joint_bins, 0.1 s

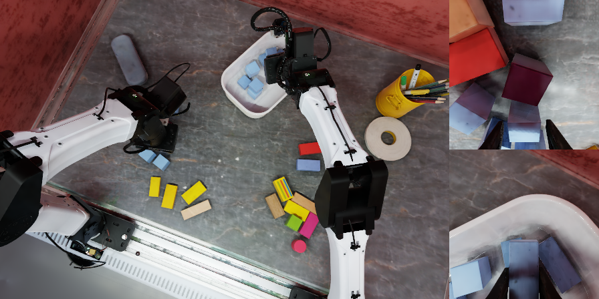R joints 28 150 128 -27 -4 -4, 570 22 44, 54 37 -75, 57 -82 0, 27. L joints -18 94 52 -47 1 -30, 247 223 33, 0 0 -100, 20 -98 0, 42. Camera 125 13 786, 21 7 -97, 35 -94 1

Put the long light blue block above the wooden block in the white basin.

128 128 128 128 128 128 52 128 128 128 128 128 128 111
